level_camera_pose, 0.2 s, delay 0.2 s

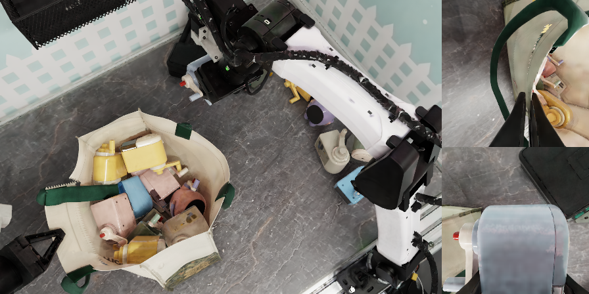R -6 622 359, -31 93 17, 80 16 58, 60. L -283 634 68, 44 63 64, 66 -71 24, 4. Camera 820, 0 94 35, 100 0 0
R499656340469593517580516558060 L429658267544563564566429524004

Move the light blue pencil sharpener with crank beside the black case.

R493669347465592518565510575053 L429658266553562559566427517000
